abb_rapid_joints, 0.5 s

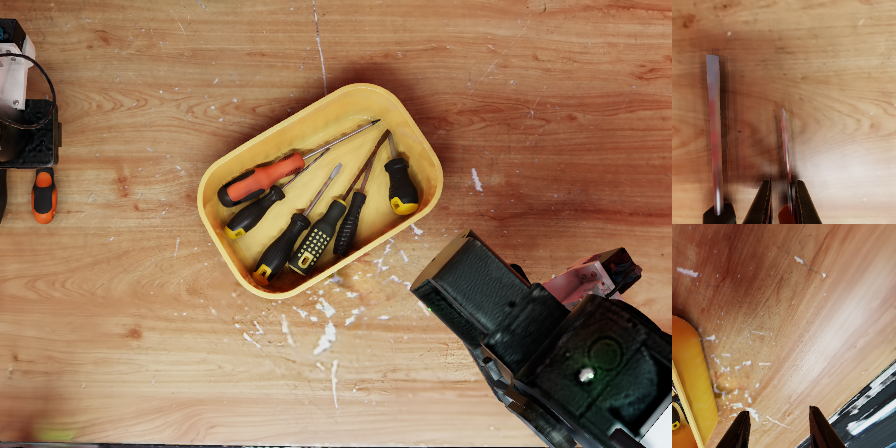R joints 50 77 60 -66 6 106, 176 -138 120, 17 0 -99, -84 -52 -14, 40. L joints 6 108 68 -37 1 5, 378 341 16, 21 0 -98, 0 -100 0, 15. Camera 159 4 757, 17 0 -99, 1 -100 0
T_ROB_R: MoveAbsJ [50.0,77.5,60.4,-66.3,6.2,106.3], vmax, fine, tool0;
T_ROB_R: g_MoveTo 39.9;
T_ROB_L: MoveAbsJ [6.1,108.4,67.7,-36.6,1.4,5.2], vmax, fine, tool0;
T_ROB_L: g_MoveTo 15.2;

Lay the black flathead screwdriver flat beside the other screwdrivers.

T_ROB_R: g_MoveTo 40.1;
T_ROB_L: MoveAbsJ [1.5,102.0,72.7,-48.1,1.4,4.6], vmax, fine, tool0;
T_ROB_L: g_MoveTo 16.0;
